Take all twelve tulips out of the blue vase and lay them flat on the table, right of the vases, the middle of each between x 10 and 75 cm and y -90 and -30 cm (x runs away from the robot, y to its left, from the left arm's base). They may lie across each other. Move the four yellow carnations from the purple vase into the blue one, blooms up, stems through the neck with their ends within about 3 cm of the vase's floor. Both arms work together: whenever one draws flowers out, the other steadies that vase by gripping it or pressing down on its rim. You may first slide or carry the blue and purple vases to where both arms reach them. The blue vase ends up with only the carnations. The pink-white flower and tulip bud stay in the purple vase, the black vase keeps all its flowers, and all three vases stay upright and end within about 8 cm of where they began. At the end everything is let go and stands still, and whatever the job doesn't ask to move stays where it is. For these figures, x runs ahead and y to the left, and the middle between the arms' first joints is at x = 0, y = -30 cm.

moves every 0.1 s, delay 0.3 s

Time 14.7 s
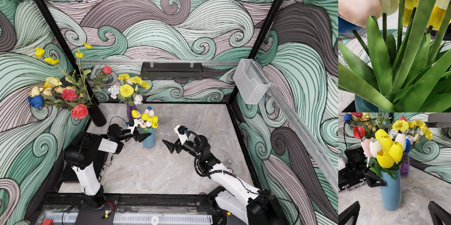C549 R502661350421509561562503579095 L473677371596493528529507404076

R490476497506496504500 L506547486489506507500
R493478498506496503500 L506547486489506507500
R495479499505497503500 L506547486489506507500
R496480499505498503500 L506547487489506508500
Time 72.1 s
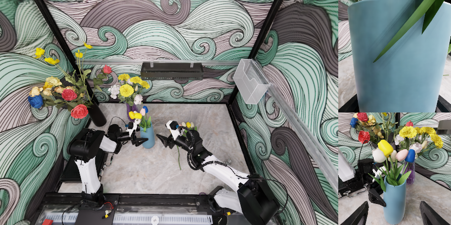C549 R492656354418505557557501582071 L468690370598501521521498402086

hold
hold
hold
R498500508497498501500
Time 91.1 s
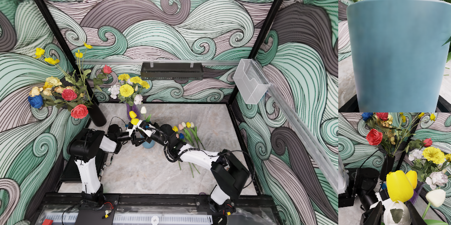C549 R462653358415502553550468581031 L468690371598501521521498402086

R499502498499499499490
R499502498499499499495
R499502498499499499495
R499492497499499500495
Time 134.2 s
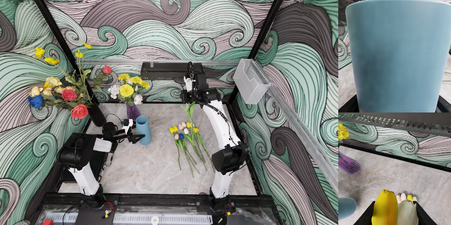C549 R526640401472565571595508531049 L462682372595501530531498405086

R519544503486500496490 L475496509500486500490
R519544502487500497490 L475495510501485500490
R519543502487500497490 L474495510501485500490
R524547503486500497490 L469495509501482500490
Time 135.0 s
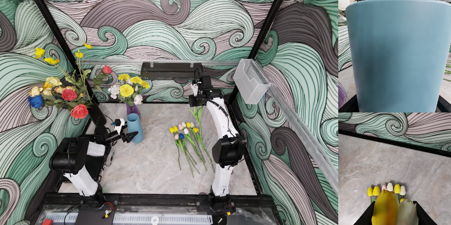C549 R540659405480578559597506525049 L448683377583503555555497417086

R519534501489500498490 L475492511503485500490
R519536499488501497490 L475490514504485500490
R518537500488501497490 L475490515504484500490
R521543502487501496490 L472491518503482500490
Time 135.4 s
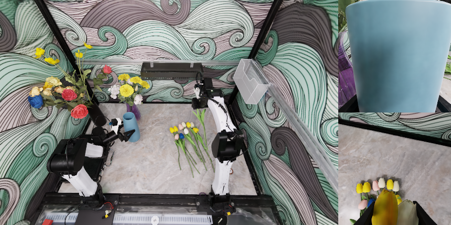C549 R547669408484585550597505523049 L441684380575505566566496425086

R518537499488501497490 L476490515503486499490
R517541496488502497490 L477491515504486499490
R514542496488502497490 L477492516504486499490
R513548497487502496490 L475493519504485500490
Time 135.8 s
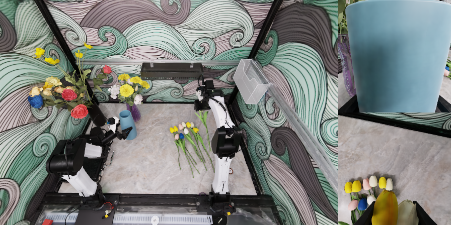C549 R552678410487589544598504522049 L435684384565505576576497435086

R511543496488501497490 L479493516504488500490
R511545496488501497490 L480493516505489500490
R509543495490502497490 L482492516505490500490
R509548495489502497490 L482492517506490500490
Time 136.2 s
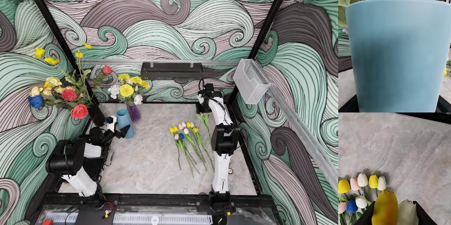C549 R556688410491593536598502520049 L430685387556506583583497444086

R507556495490502497490 L484488514507492500490
R506563494490502498490 L488485512508494500490
R505551492492501499490 L491481509508496500490
R504544495495501499490 L493480508509497500490
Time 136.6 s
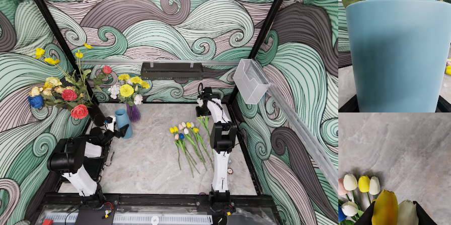C549 R558698411494595530598500519049 L426688390549509587587495451086

R503540496497501500490 L494480508509498500490
R503532496497501500490 L495484508509498500490
R502525494496501500490 L495490507508498500490
R502519494496501500524 L496498504506498500490
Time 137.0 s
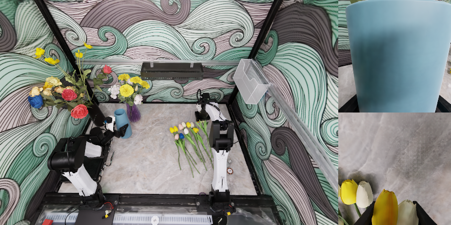C549 R559711410495597526598500518049 L425688391547509588588495453086

R502517492495501500524 L497504502504499500490
R502517490494501500516 L498506501504499500490
R502518489494501500500 L498505500504499500490
R502504489497500502500 L498505499504499500490
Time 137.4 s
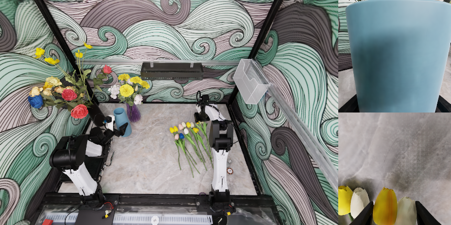C549 R559714412495596528598500518064 L424688392546506589589497454086

R502487490501498503500 L498506499504499500490
R501466495507497504500 L499505498
R498445500512496506500 L499505498
R495430504517495507500 L499504498
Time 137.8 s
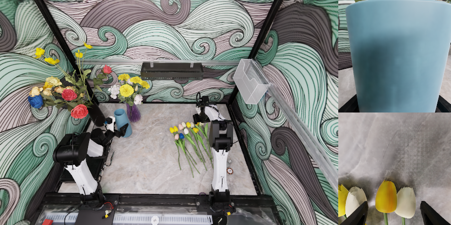C549 R559717409495597524598500518072 L424691393546504589589498454086

R484429504521493509500 L499504497
R474438500521492510500 L499504497
R472453499518492509500 L499504497
R463464502518493509500 L499504497499500500514
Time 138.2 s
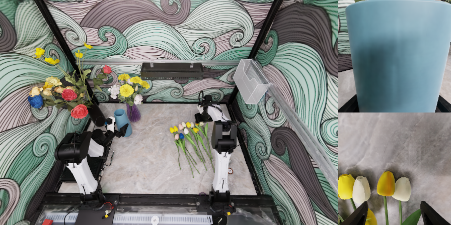C549 R560709408491595530598503520072 L424691393546502589589499454086

R454471503519492509500 L499504497499500500509
R448474501520492509500 L499504497499500500507
R446470503522493510506 L500517498492500500500
R448466506524494511506 L500524499488500499500
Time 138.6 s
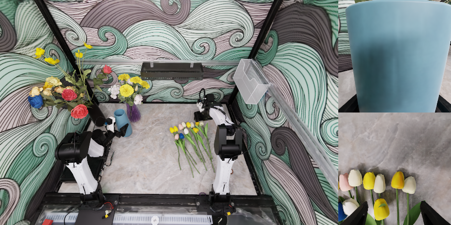C549 R554700406483589541597506525072 L424689393546499589589501454090

R450464508524495512500 L500525499488500499500
R449464508524495512500 L497523492488500499500
R449464508524495512500 L494520485490500499500
R449464506524495512500 L492514481492500499500
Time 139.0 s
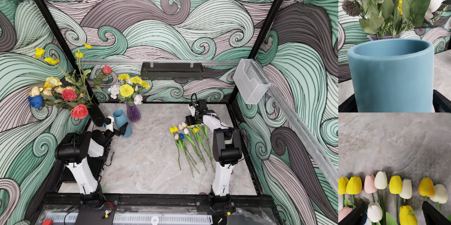C549 R539701402475583550594508534077 L423686393545494589589504455093

R449462506525495512505 L492506479495501500500
R449461506525495513505 L493502478496502500500
R450460506525495513500 L493501477497503500500
R451459506525496513500 L495503478497503500500
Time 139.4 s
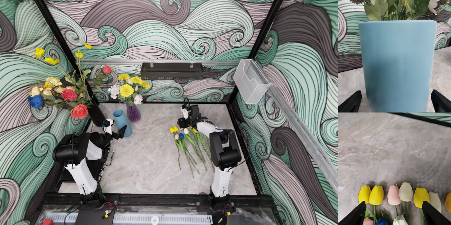C549 R524701401465573559591510541078 L420690389543500590590500457093

R451459505525496513500 L497504480497503500500
R452461505524497512500 L499504482497503500500
R452465504523497512506 L501502488498503500500
R453472503522497512506 L502503493498503500500
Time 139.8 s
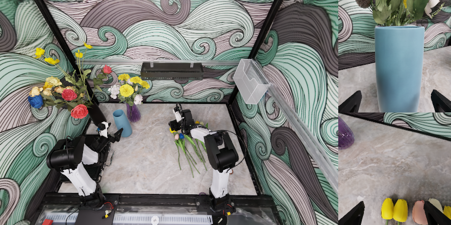C549 R509700399456559567587510548082 L416689382543500590590500457093

R455478501521496512500 L504505497498503500500
R455479500520496512500 L503506498497502500500
R454475499521496512500 L503506498497502500500
R454472499521496513500 L503507498497502500500
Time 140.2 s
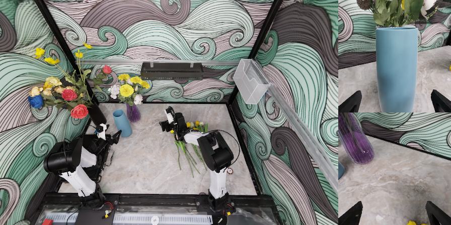C549 R494695399447542573583508555087 L415688379543500590590500457093

R453470499521496513505 L502506498497501500500
R452468501522496514505 L501506499497501499500
R452463502522497514500 L501504500
R452463507521497514500 L500502500
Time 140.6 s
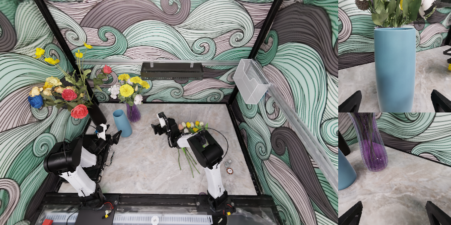C549 R480697396440529574579505561088 L416688378545500590590500455093

R453465511520497512500
R455469514518498511500
R462475519514499509500
R468479520510499507500
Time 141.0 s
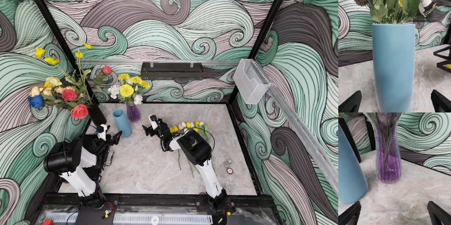C549 R464696397434513574575503566092 L416689378545502589589499455093

R475481520508500505500
R479484516506500504500
R483490512504500502500
R485494510
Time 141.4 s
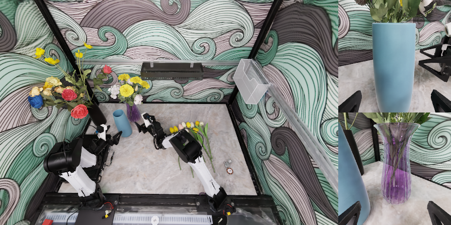C549 R452694403432501573573501568092 L416689378545502589589499455093

R487496508
R488495506
R489494506
R489493506
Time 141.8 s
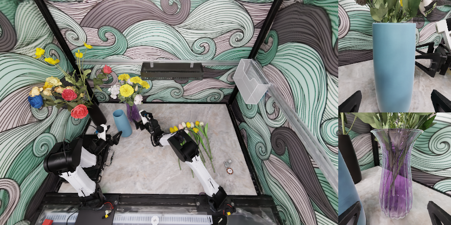C549 R448692408432497574574500568092 L416689378545502589589499455093

R489493506
R489493505
R491493502
R493493500
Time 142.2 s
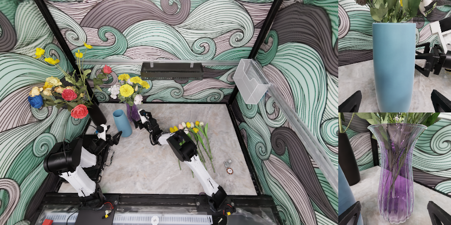C549 R446693410432497574574500568092 L416689378545502589589499455093

R494492499
R494491499
R494490499
R495491499
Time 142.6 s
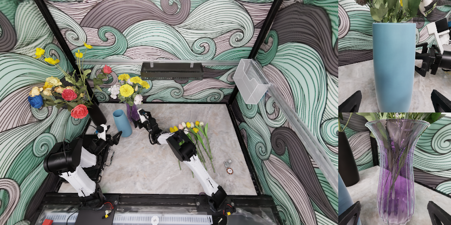C549 R445694411432498574574500568092 L416689378545502589589498455093

R497494499
R500497500
hold
hold
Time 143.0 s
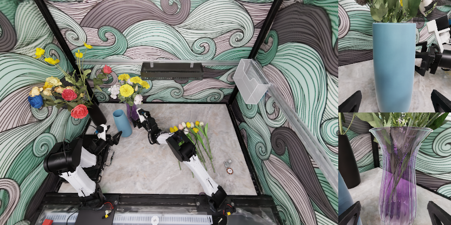C549 R444692411432496573573500568092 L416689378545502589589498455093

R502501510
R502503519
R493503523500498500500
R489505526498496499500
R484506524498494498500
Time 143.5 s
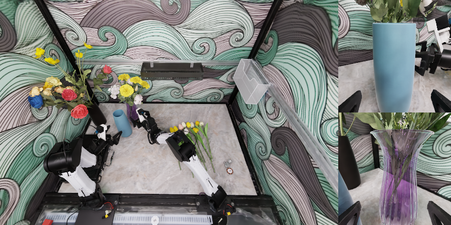C549 R443691412432495573573499568092 L416689378545502589589498455093

R479506522497493497500
R478509518496492497500
R480512516495492496500
R488517510494494496500
